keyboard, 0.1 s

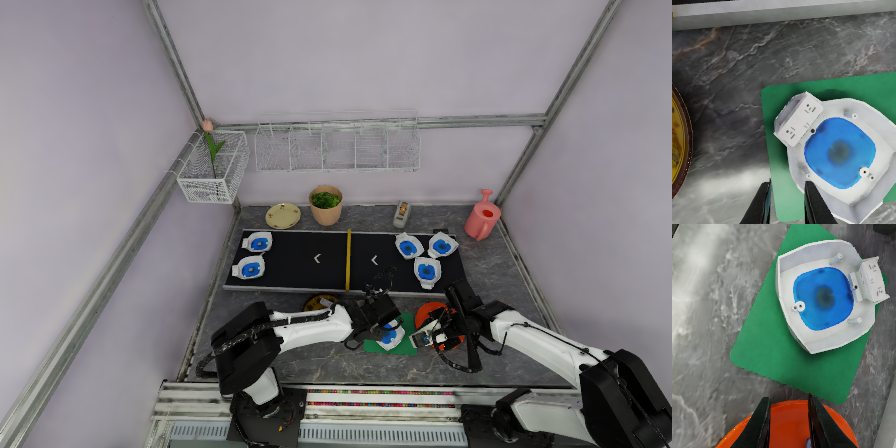R 231 835 278, -53 84 9, -34 -30 89, 25. L 69 828 302, 17 92 35, 97 -10 -20, 22. Camera 894, -2 76 65, 100 3 0

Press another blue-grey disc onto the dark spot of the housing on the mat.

R> d9 s1 k1 e9 l2 L> f4 s5 i3 q5 l2 x1
